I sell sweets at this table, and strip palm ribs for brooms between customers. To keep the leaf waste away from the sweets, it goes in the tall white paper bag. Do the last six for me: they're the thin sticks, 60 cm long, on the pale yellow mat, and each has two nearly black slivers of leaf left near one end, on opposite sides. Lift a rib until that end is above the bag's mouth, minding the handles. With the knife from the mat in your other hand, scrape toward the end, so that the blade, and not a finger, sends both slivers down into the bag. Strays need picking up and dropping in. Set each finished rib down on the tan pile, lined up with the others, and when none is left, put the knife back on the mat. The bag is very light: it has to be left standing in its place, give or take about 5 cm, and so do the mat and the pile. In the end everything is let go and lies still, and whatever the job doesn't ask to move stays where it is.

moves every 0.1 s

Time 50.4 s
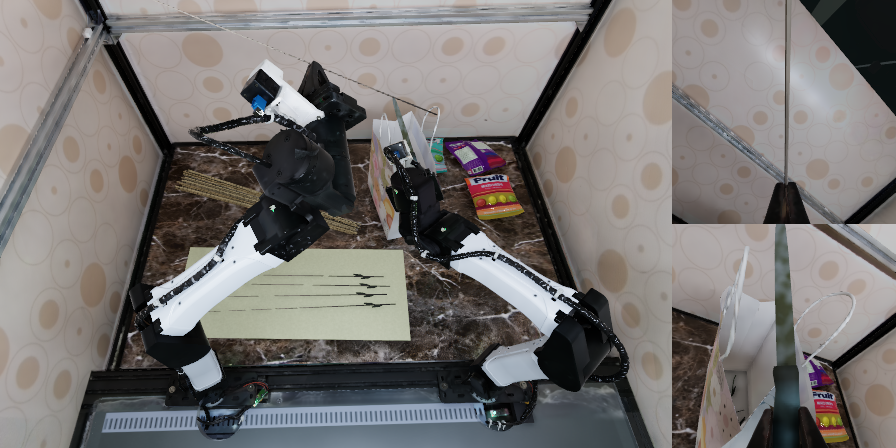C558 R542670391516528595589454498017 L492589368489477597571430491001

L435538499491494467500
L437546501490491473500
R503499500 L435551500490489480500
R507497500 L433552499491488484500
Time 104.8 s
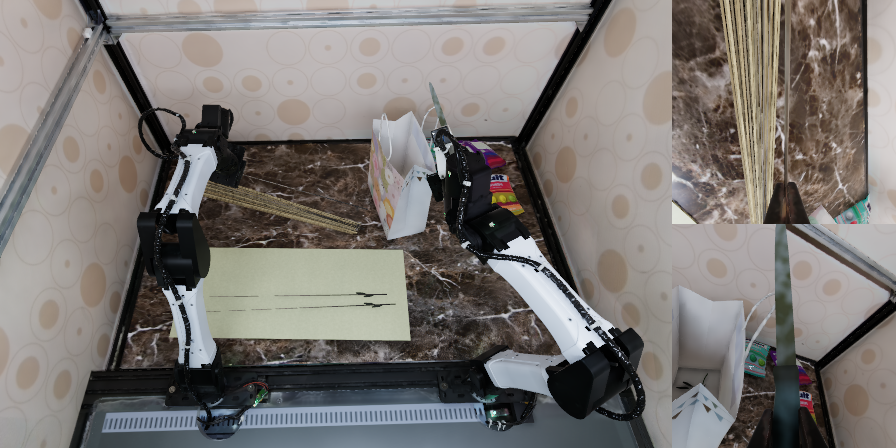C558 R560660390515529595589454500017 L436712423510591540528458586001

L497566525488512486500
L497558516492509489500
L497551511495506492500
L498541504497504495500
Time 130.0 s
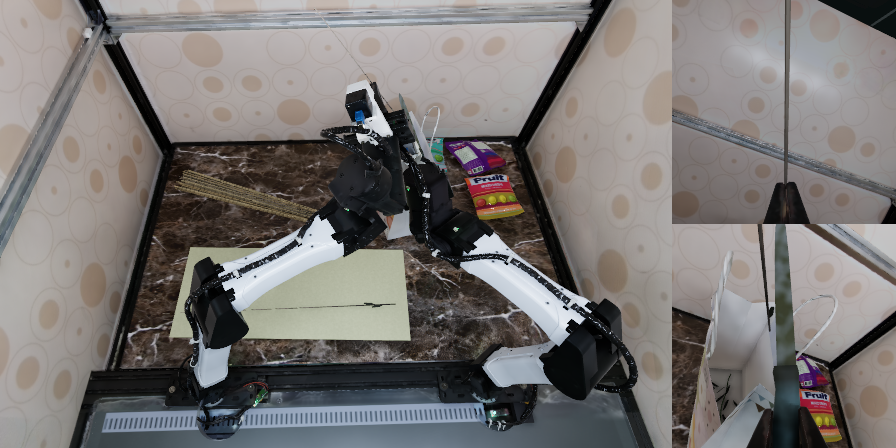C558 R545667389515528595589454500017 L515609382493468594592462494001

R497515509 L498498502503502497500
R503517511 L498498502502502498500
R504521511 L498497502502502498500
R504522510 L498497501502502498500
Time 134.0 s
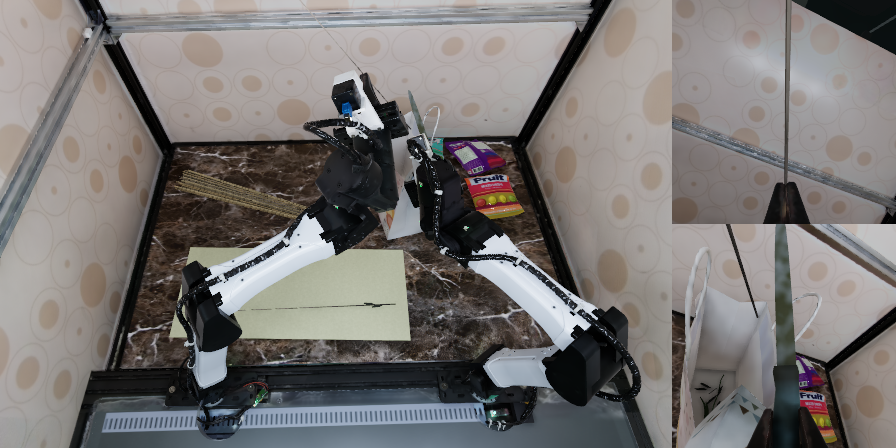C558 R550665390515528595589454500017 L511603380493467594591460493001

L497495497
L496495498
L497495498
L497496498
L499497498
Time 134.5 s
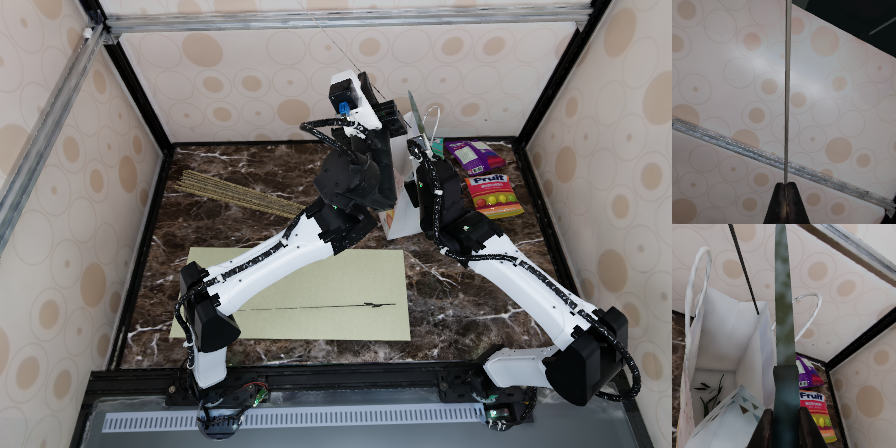C558 R550665390515528595589454500017 L510602379493467594591459492001

hold
hold
hold
hold
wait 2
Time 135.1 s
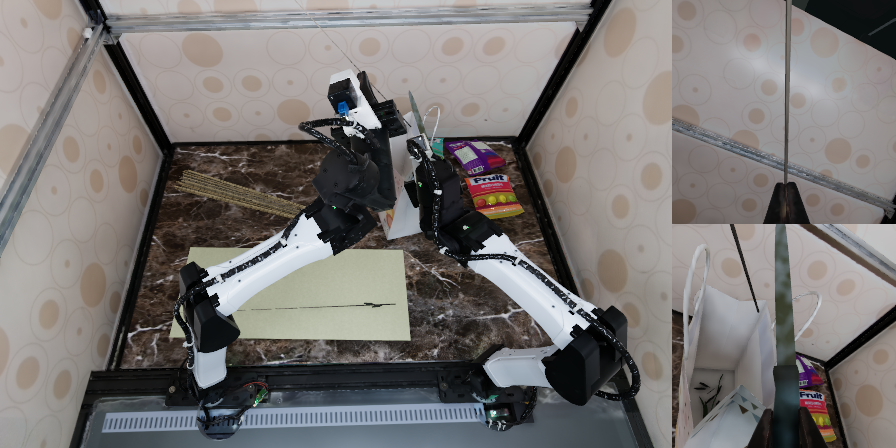C558 R550666390516528595589454499017 L510602379493466594591459492001

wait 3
L495494496
L491487492500499501500
L472472480501498498500
L453457469502497494500
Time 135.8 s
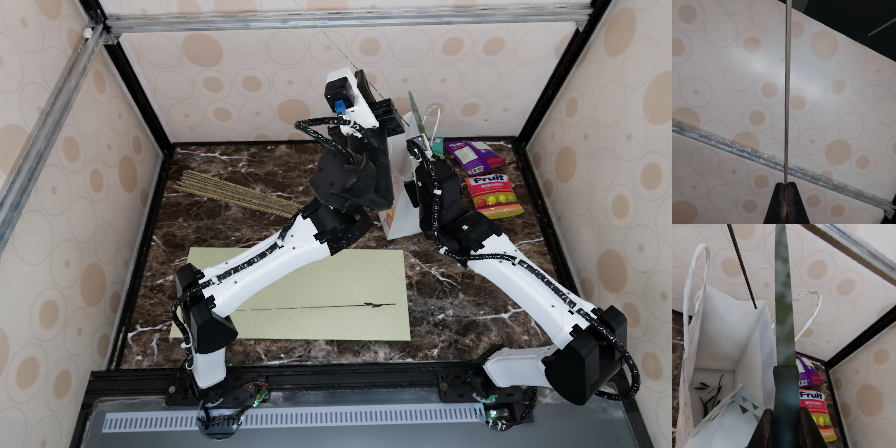C558 R550666390516528595589454499017 L507598377493466594591459492001

L432450460502496488500
L419452457502495485500
L415466460500494484500
L421481465498494485500
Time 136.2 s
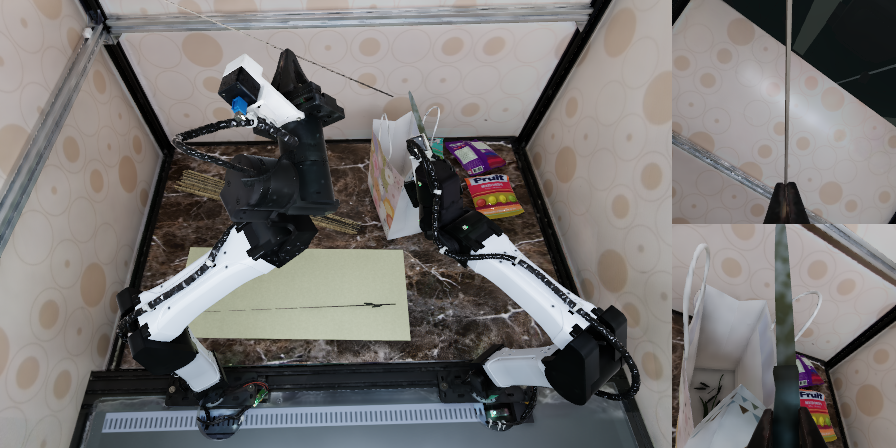C558 R550666390516528595589454499017 L480579362484461591581442490001

L428499471495495485500
L433510475493496484500
R503497500 L439528483490497482500
R507495499 L444541488488498479500
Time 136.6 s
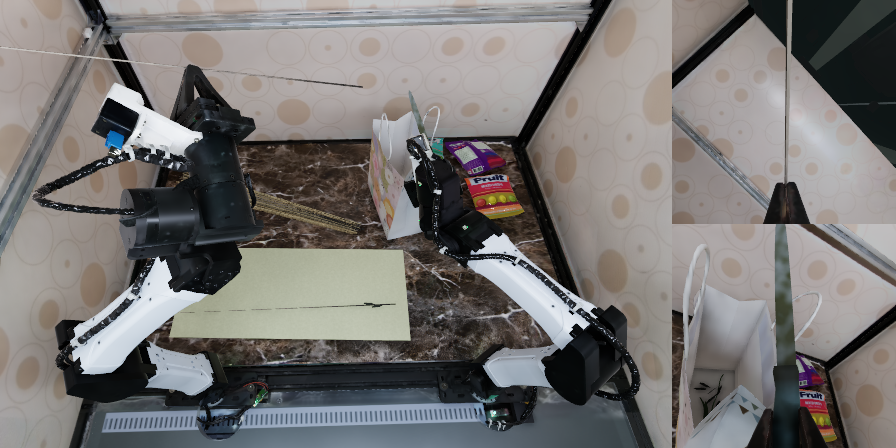C558 R550665391516528595589454499017 L453578350474467591566425492001

R516490499 L465556503486497482500
R523486497 L486566515484496486500
R524483495 L504573527483494491500
R520482492499496499490 L516579534482494495500
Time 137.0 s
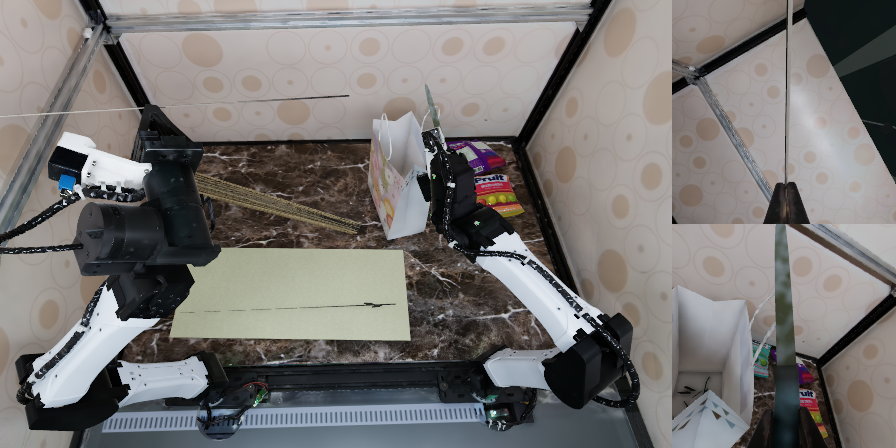C558 R558662391519528594589456495017 L441592350466481592549413500001

R511487493499495499490 L515583537482493496500
R504494494498495498490 L508583535483493495500
R499500495498495498490 L503587537482495493500
R498501495498495498490 L503592541480499492500
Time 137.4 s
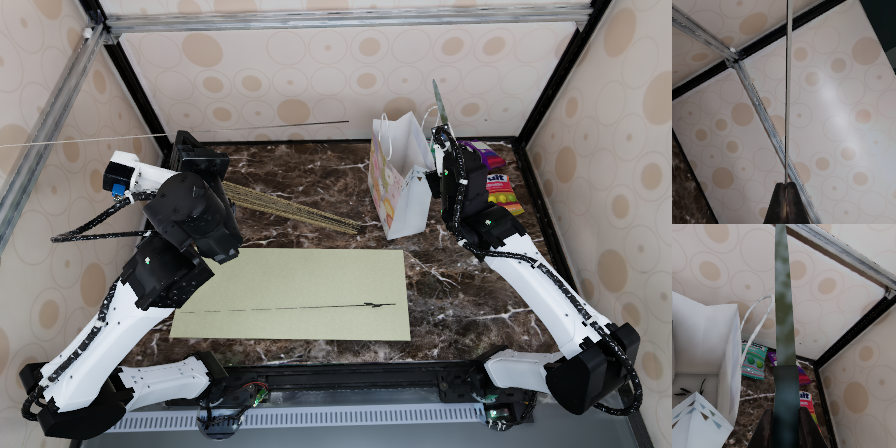C558 R560660391518527594590456496017 L441612360460496592543411515001

R498500495498496498490 L503596547475504489500
R499500495498496498490 L504599551471508486500
R499500495499497498490 L503598554467510484500
R500499496499497499490 L503597553465512483500
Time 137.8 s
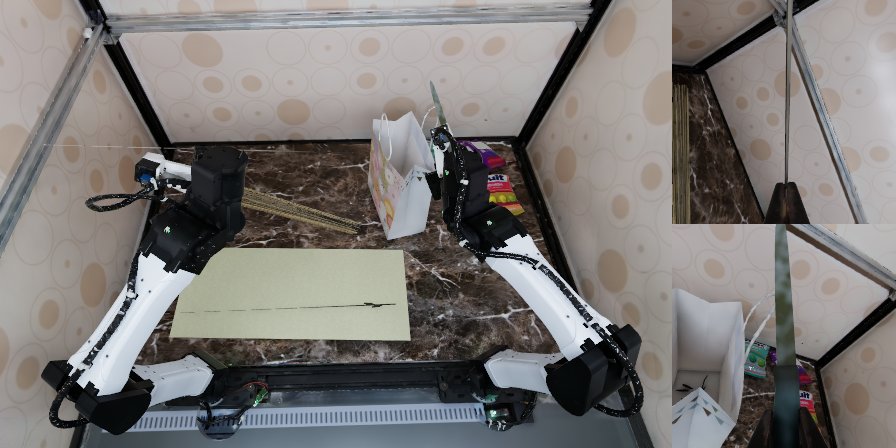C558 R560660390516528595589455498017 L439639377466525590533413537001

R500499497 L500592552464512483500
L501589551464512484500
R499503500 L501584551465512485500
R500502501 L501579549467512485500
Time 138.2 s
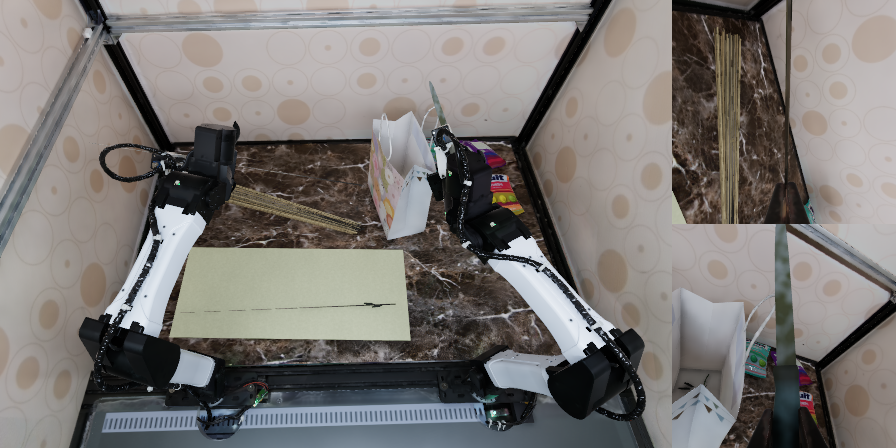C558 R560659390515529595589455500017 L436667394480562576524428565001

L501577548469513486500
L501576547470514487500
L502577547472516488500
L502577546474517489500
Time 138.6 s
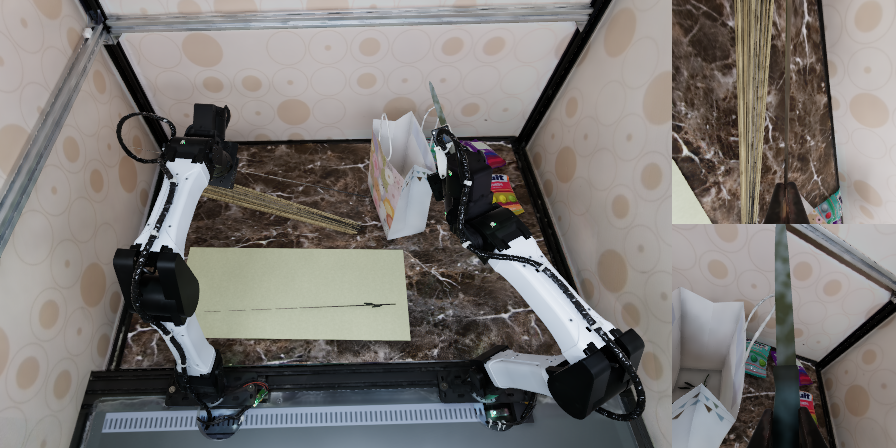C558 R560659390515529595589455500017 L435691411500584554522447582001

L501580542477517489500
L499581538479516489500
L498580530482514491500
L497577524485512492500
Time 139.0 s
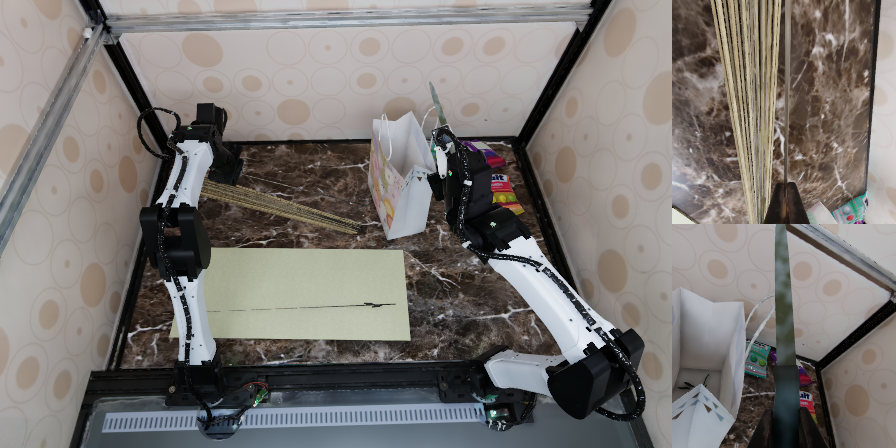C558 R560659390515529595589455500017 L435716425517592536527460588001

L496570514489509495500
L496563509492507496500
L495553503495504499500
L495548501497503500500
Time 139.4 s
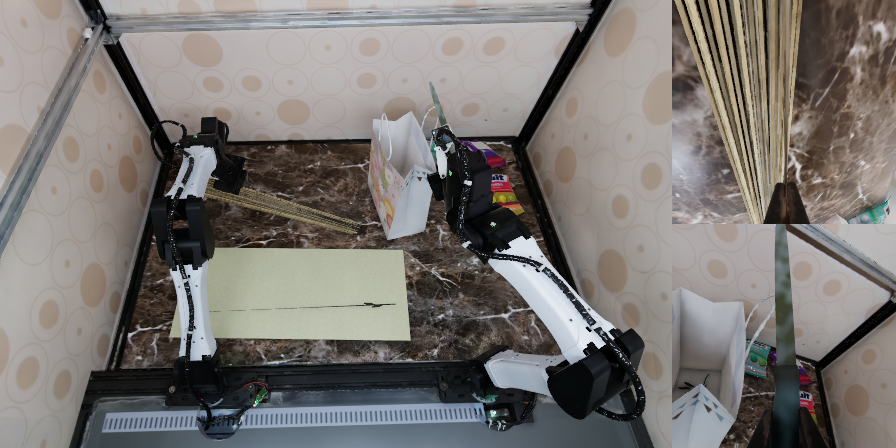C558 R560659390515529595589455500017 L435732428525592529530464588001

L495543497496501502500
L494539494495501502500
L493531495495500502500
L493526494495500502500
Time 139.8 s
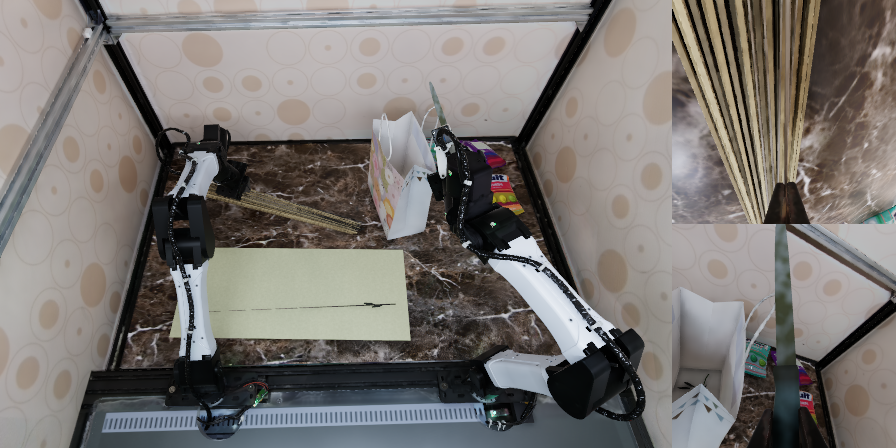C558 R560659390515529595589455500017 L435737429526592529531464588001

L493524494495500503500
L493523494495500503500
L493524493494500503500
L493524492494500503500
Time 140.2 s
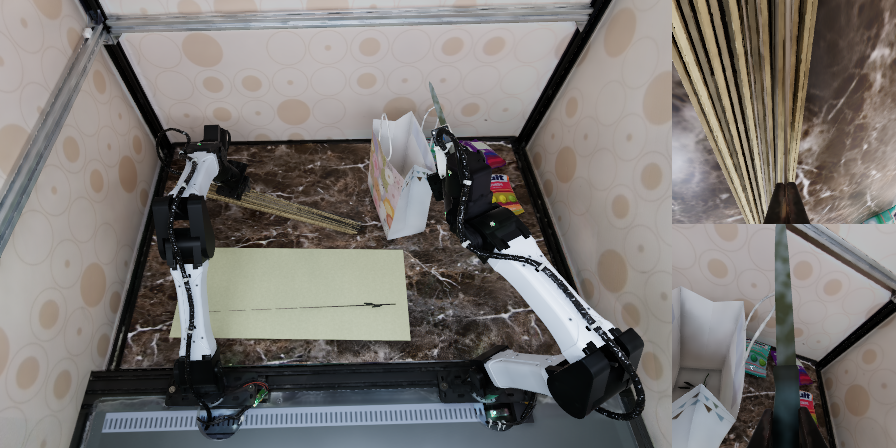C558 R560660390515529595589455500017 L435738429526592529531464588001

L493521492495499503500
L494514494496499503500
L495504498
L498499501
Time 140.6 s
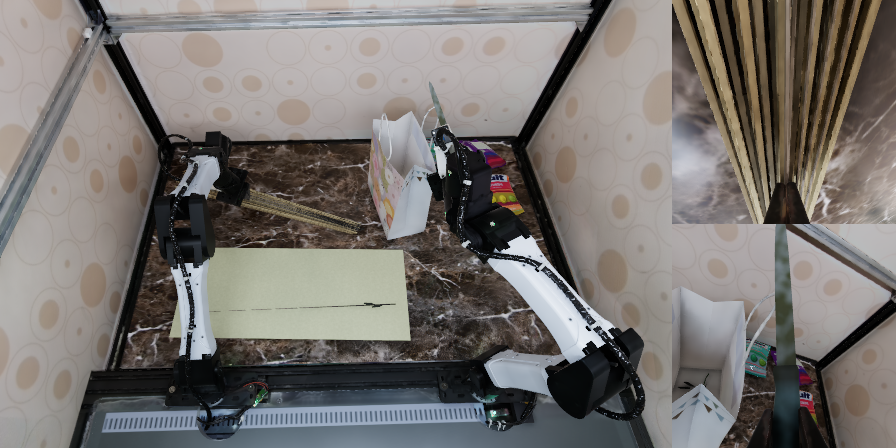C558 R560660390515529595589455500017 L434743427525594524532468590001

L499497502
L499498501
L499497501
L499497501
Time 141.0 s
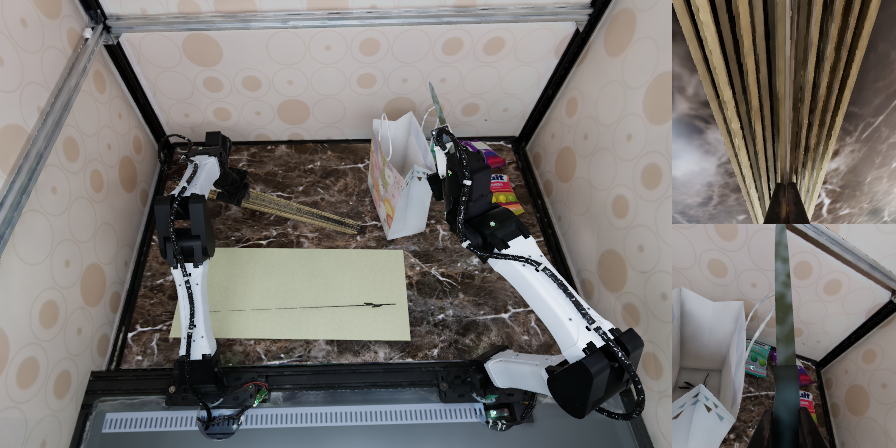C558 R560660390515529595589455500017 L434743427525594524532469590001

L499498501
L500498501
hold
hold
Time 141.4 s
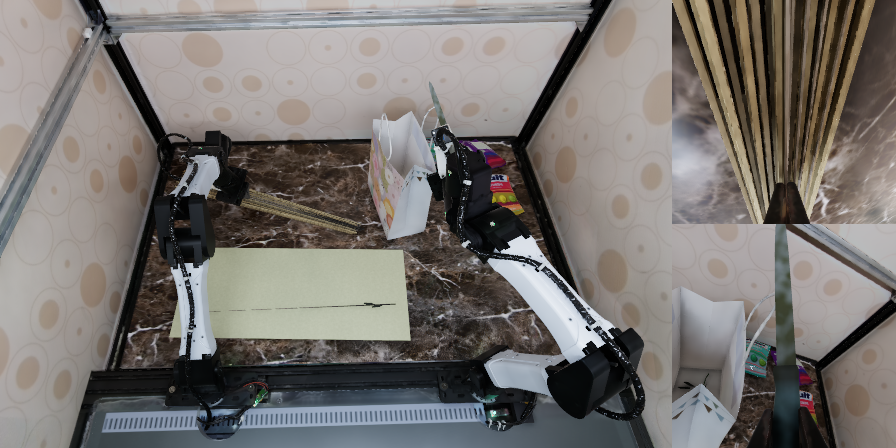C558 R560660390515529595589455500017 L434743427524594525532468589001

hold
hold
hold
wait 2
L501500500500500499514
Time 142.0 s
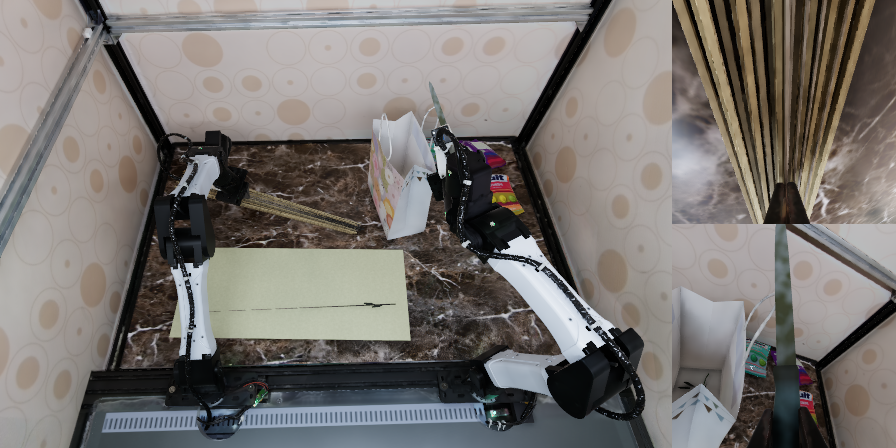C558 R560660390515529595589455500017 L434743427524594525532469589002

L501499500500500499509
L501500500500500499506
L501500500
hold
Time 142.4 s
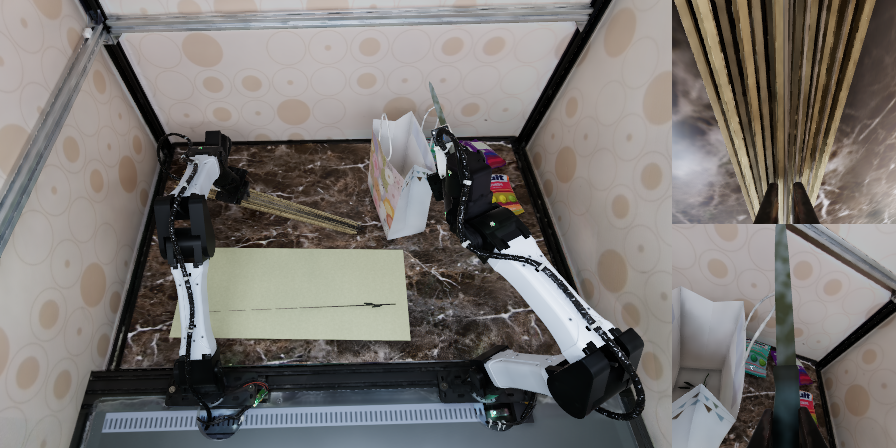C558 R560660390515529595589455500017 L433743427523594525532469590009

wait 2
L501489499
L501479497
L505464477497498500500
L508453456493495500500
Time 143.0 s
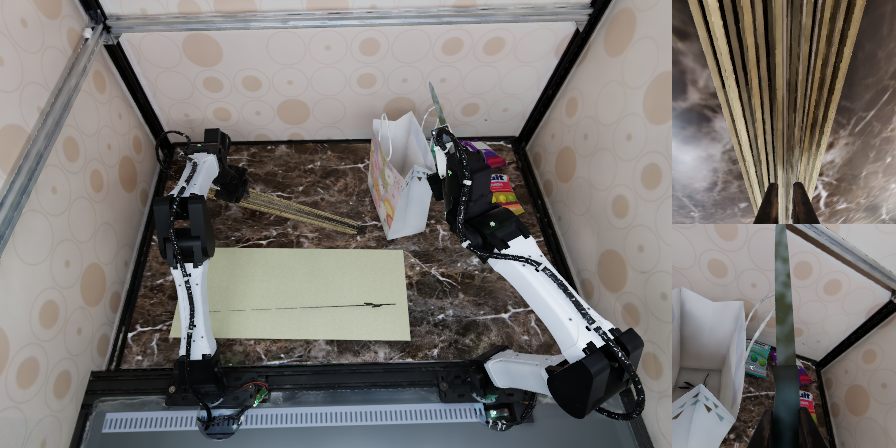C558 R560660390515529595589455500017 L434740424523595522531471590009

L513452428490492501505
L514454413489489503505
L518469404489487504506
L519484403489486504500
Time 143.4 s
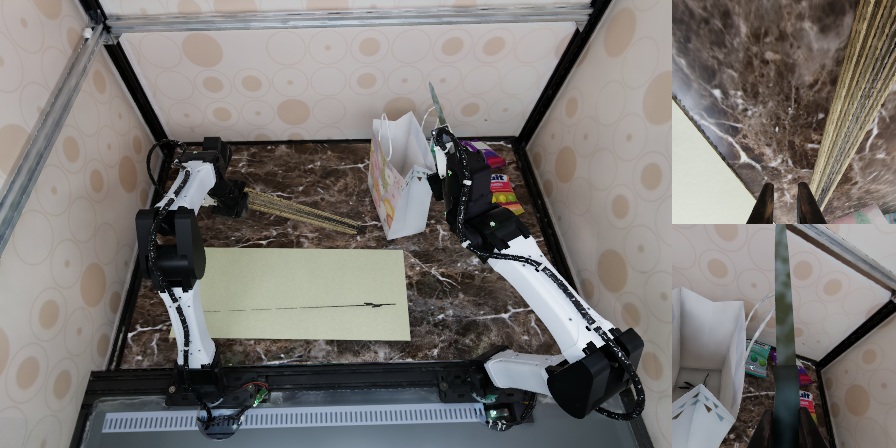C558 R560660390515529595589455500017 L438728398521597513524482595015

L516496404489484504500
L514500407490483505500
L513504410492483504500
L514508410493483504500
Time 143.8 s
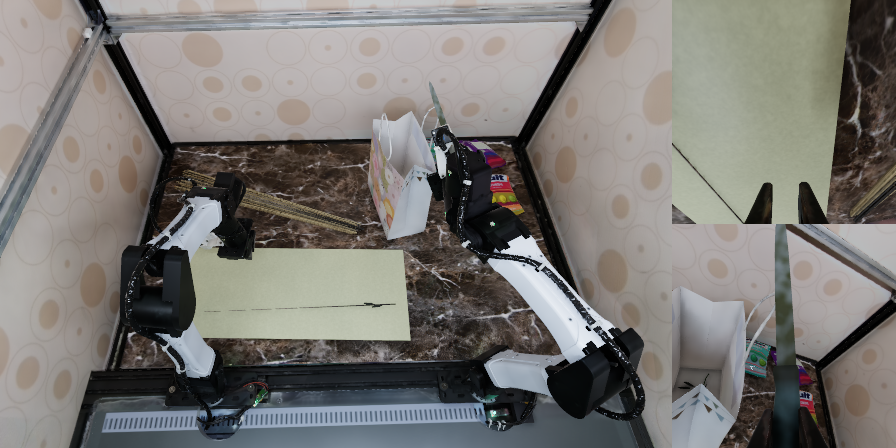C558 R560660390515529595589455500017 L445728367517599504514494599016

L511517417493484503500
L508523426494485503500
L503531449495487502500
L500537465497489502500
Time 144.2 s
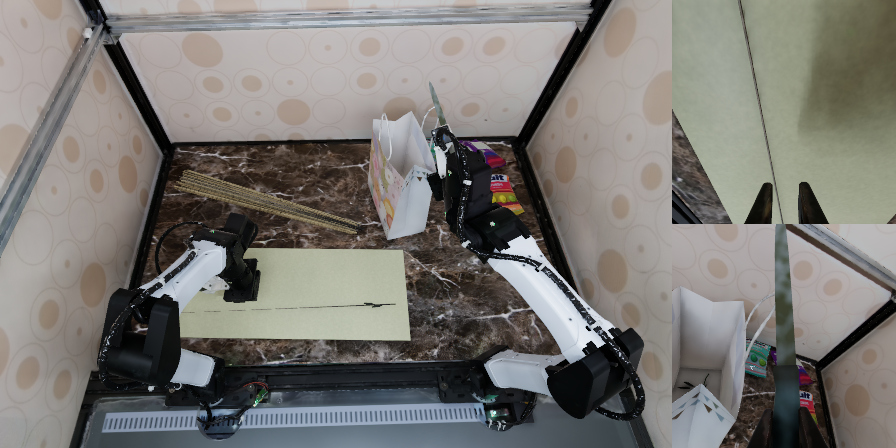C558 R560660390515529595589455500017 L448735344515599498504501600016

L499532484499492502500
L499526493501494501500
L499514499502496501500
L498510497500497501500
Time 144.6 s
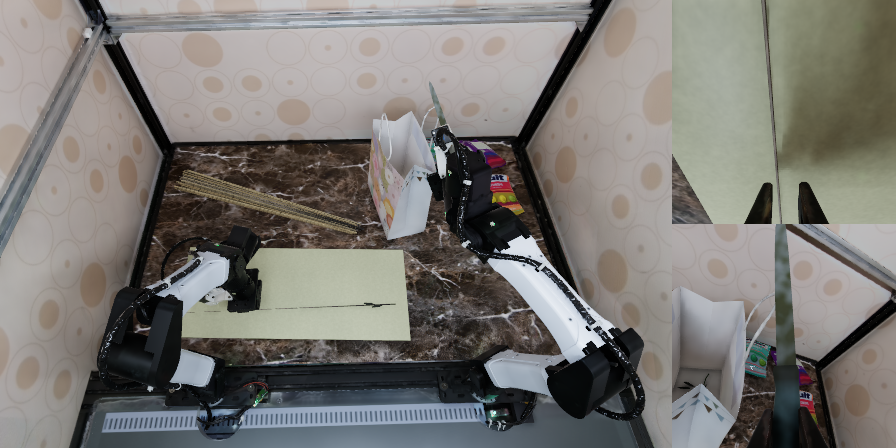C558 R560660390515529595589455500017 L448741343515599500500500600016

L497507494499498502500
L497507492498498502500
L496507490497498502500
L496507489497498502500
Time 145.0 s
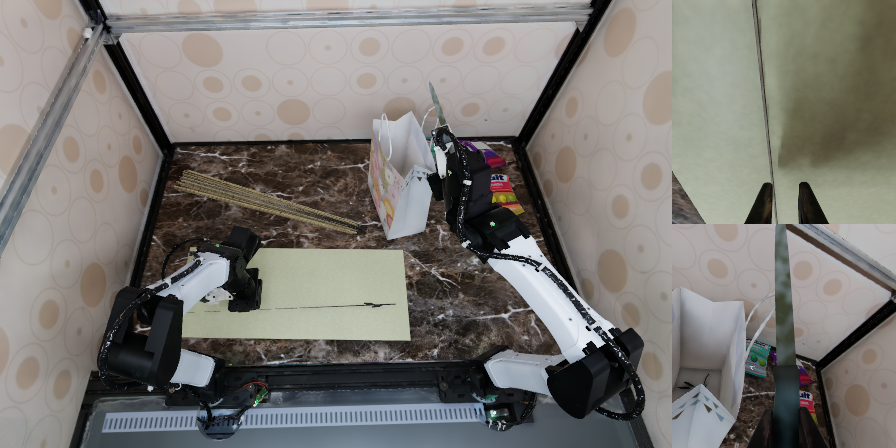C558 R560660390515529595589455500017 L448742343515599501499499600016

L497505491497499502500
L498502495
L499500498
L499500498
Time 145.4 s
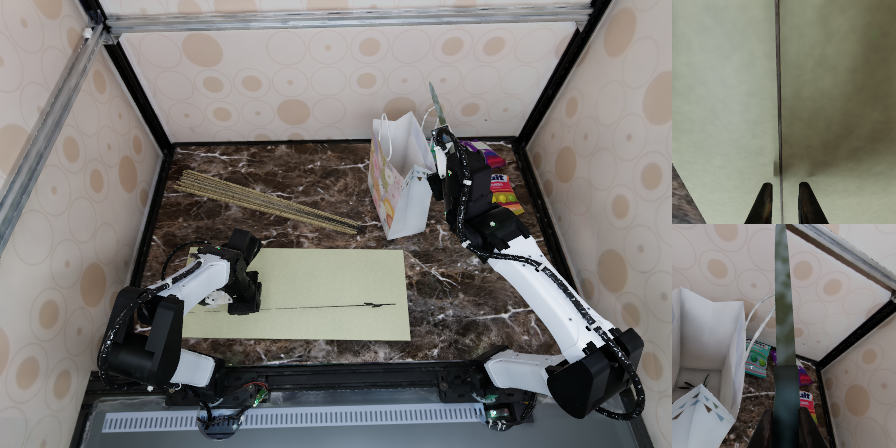C558 R560660390515529595589455500017 L447743341514599499498501600016

L499500498
L500500498
L500500498
hold
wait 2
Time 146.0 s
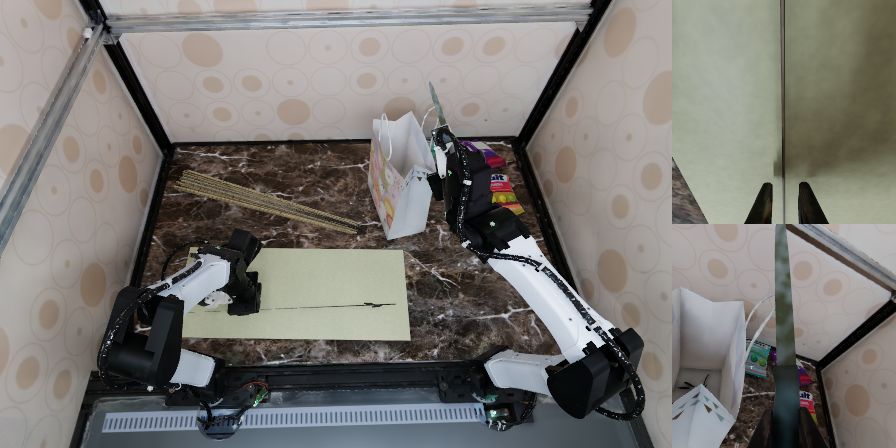C558 R560660390515529595589455500017 L447743341513599499498501600016

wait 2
L500503500
L500506500
L500509500
L501510502
L501510504
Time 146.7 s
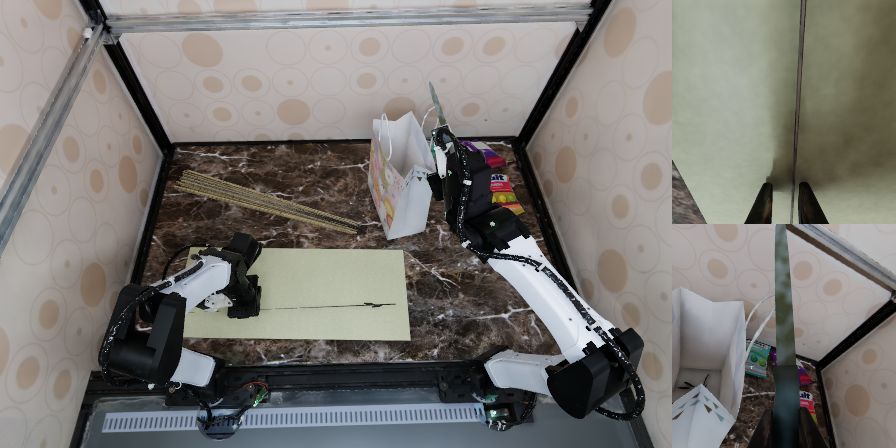C558 R560660390515529595589455500017 L447745339513599497498503600016

L502509505
L500500500500500500500
hold
L500499500
hold
L500500500500500500492
L500501500500500500492
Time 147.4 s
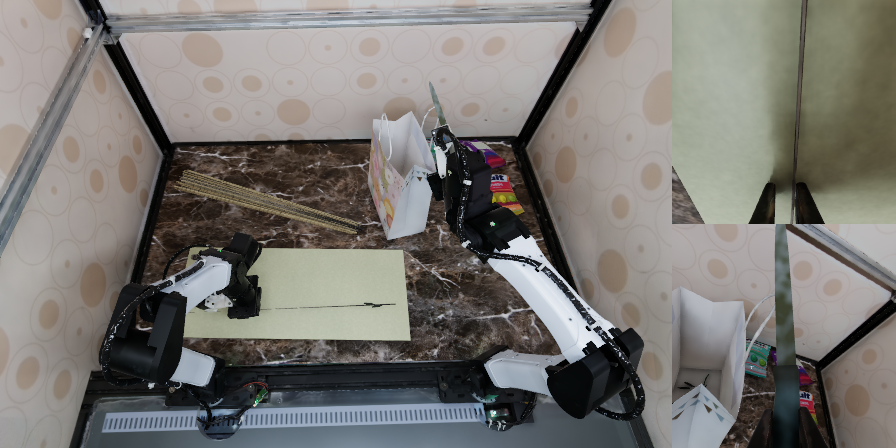C558 R560660390515529595589455500017 L447745339513599497498503600013

L500501500500500500487
L500501500500500500492
hold
hold
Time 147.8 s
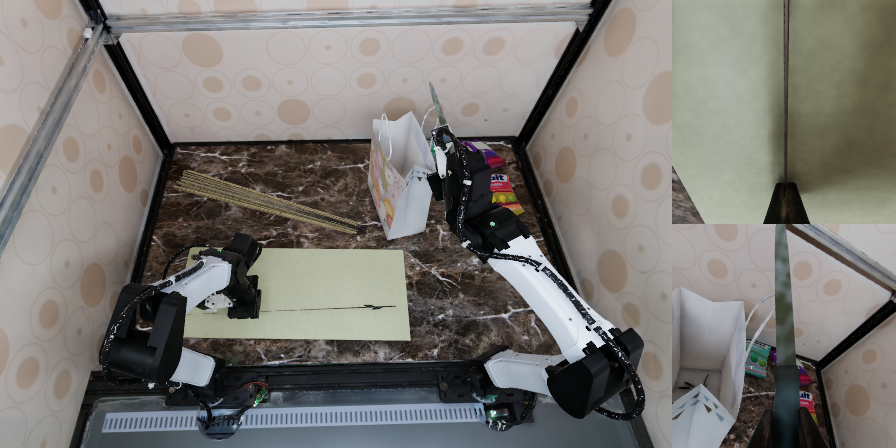C558 R560660390515529595589455500017 L447745339513599497498504600000

hold
L500496501
L500491501
L500477503
L500464505
L501449513
L500443516
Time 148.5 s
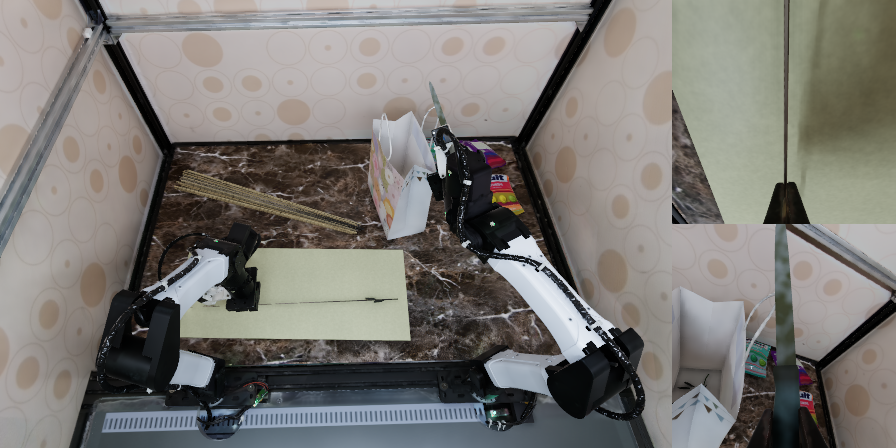C558 R560660390515529595589455500017 L447738341513599497498503600000

L498445516
L497449515
L495467507
L496483500497501501500
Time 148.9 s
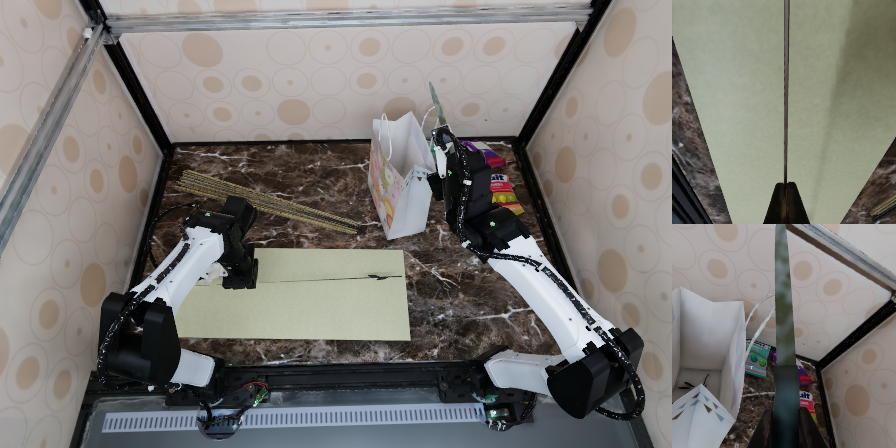C558 R560660390515529595589455500017 L448722348513599499498501600000

L496494494497501501500
L497496498
L497496501
L498496503
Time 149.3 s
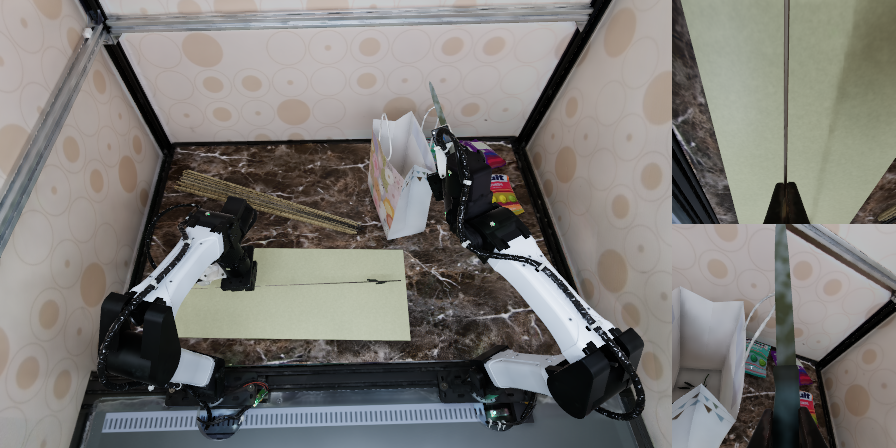C558 R560660390515529595589455500017 L448722346513599496498504600000

L498496503
L499496504
L500497503
L500498502
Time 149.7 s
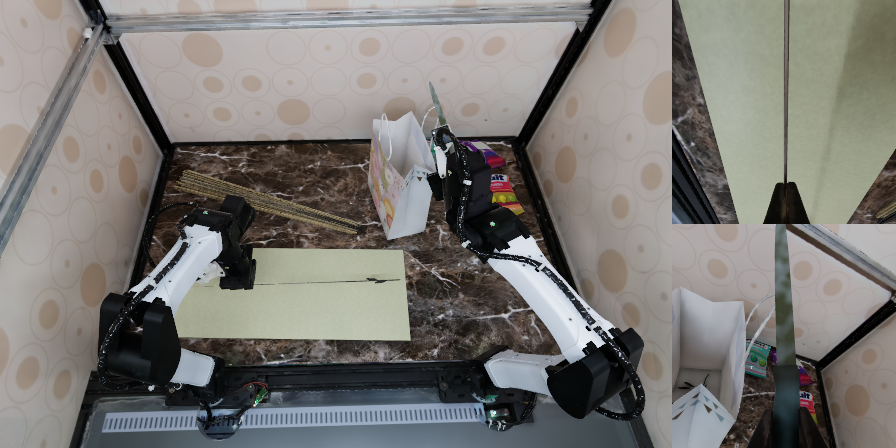C558 R560660390515529595589455500017 L447721347513599497498503600000

hold
hold
L494493503506497505500
L488487505512495510500
L486470505524495513500
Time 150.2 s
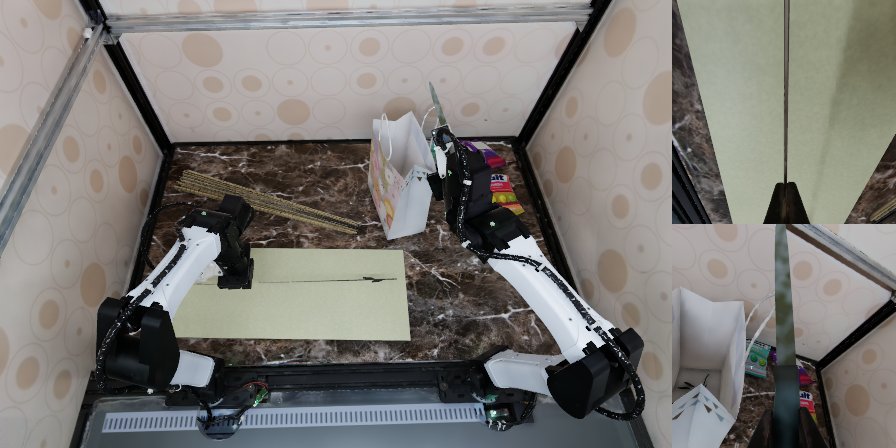C558 R560660390515529595589455500017 L445719348507600503497497600000

L486456505534496514500
L488446505542498515500
L487444505544498515500
L487442507545498516500
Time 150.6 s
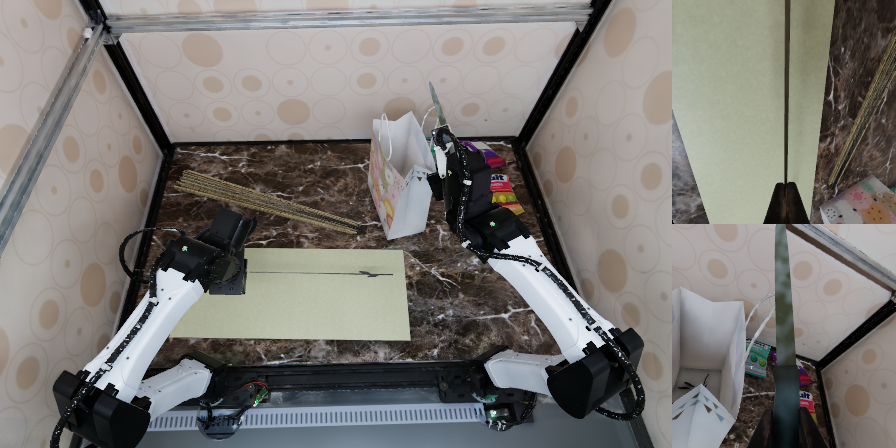C558 R560660390515529595589455500017 L444703347498592538503462592000

L486438511546498516500
L486430512547498518500
L486423512548497518500
L492415510547497518500
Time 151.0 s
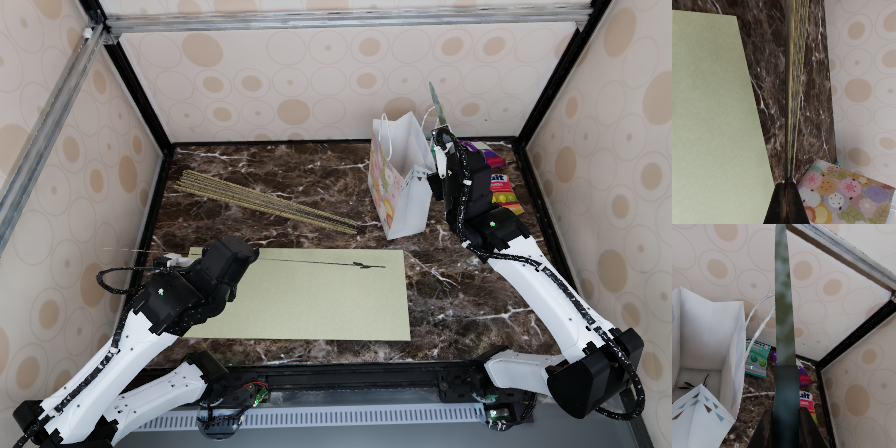C558 R560660390515529595589455500017 L442681346488562578520425563000

L498406509546498517500
L508399508543498516500
L512397507539497514500
L521397508533496513500
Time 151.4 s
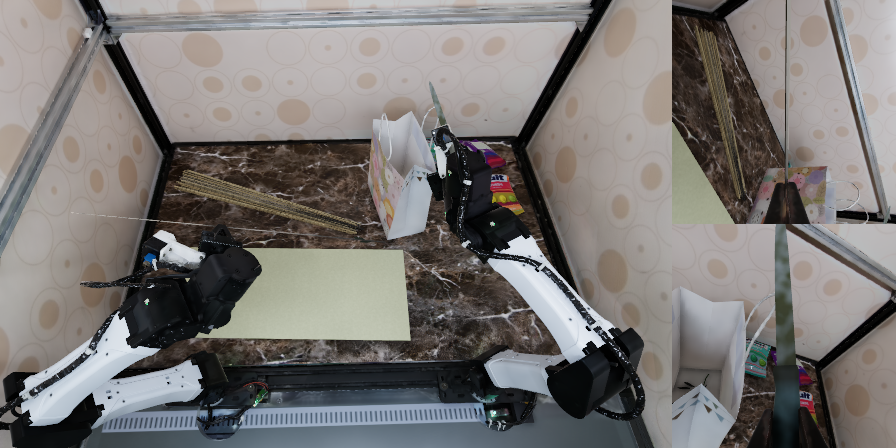C558 R560660390515529595589455500017 L447654347487526596537412529000

L528400509527496512500
L533403511522496511500
L534406513518496509500
L534411515515496509500
